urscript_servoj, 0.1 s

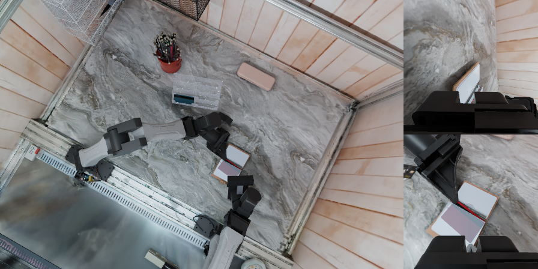R joints -3 50 15 -15 -22 -24, 209 -268 17, 61 35 -71, 49 -87 -1, 0. L joints -46 138 90 7 42 -52, 280 -181 21, -8 -87 -48, -19 -46 87, 2. Camera 188 -124 1182, 12 6 -99, 47 -88 0
servoj([-0.0575, 0.8774, 0.2606, -0.2652, -0.3906, -0.4265]) # right
rq_move(255) # right
servoj([-0.7956, 2.4094, 1.5758, 0.1273, 0.7364, -0.9097]) # left
rq_move(249) # left

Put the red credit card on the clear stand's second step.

servoj([-0.0575, 0.8769, 0.2606, -0.2652, -0.3897, -0.4248]) # right
servoj([-0.7972, 2.4089, 1.5743, 0.1411, 0.7332, -0.9104]) # left
rq_move(255) # left
